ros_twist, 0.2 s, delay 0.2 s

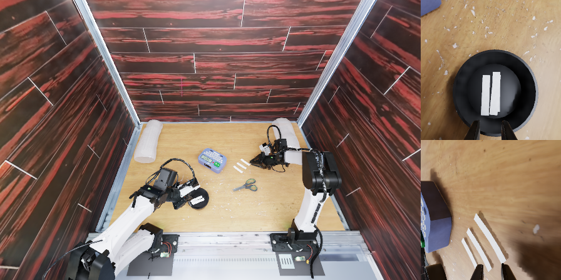R 394 -186 30, 26 74 -63, -6 -64 -77, 14. L 174 159 91, 23 -54 -81, -91 -41 1, 17. Camera -127 58 876, 63 0 -77, -1 -100 -1

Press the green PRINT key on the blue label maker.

right_twist: {linear: {x: -0.020, y: 0.058, z: 0.088}, angular: {x: -0.18, y: -0.71, z: 0.73}}
right_gripper: {position: 0.015}
left_twist: {linear: {x: 0.000, y: 0.000, z: 0.000}, angular: {x: 0.00, y: 0.00, z: 0.00}}
left_gripper: {position: 0.018}
